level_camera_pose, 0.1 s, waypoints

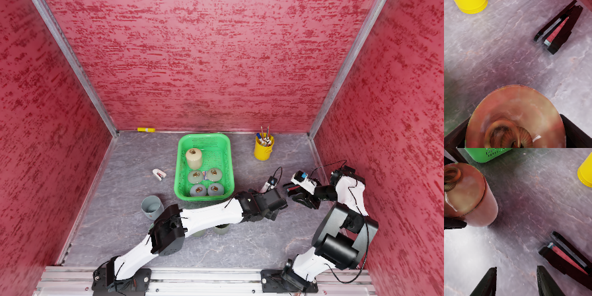R 320 787 384, -56 77 32, 51 1 86, 38. L 184 812 368, 34 77 55, 85 -1 -52, 83. Camera 923, 1 78 62, 100 -1 0
R580697346444577532551501586038 L546703342534577555585499448083

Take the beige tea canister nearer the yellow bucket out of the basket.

R580697346444576532551501586038 L547710342531576556587501450042
